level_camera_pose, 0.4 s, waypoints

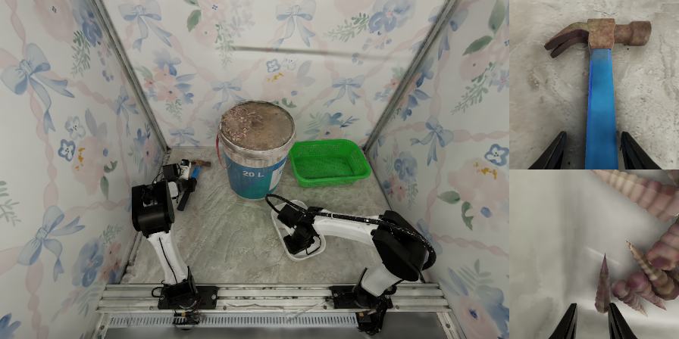R 162 856 284, -8 99 -6, 89 10 44, 29. L -319 862 618, 10 71 69, 99 0 -14, 50. Camera 884, 0 78 63, 100 -1 0
R541714321492599494589510544029 L420716405510571569599500486050

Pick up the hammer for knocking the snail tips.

R542718321492600494589510545029 L421717404511572569599499485050
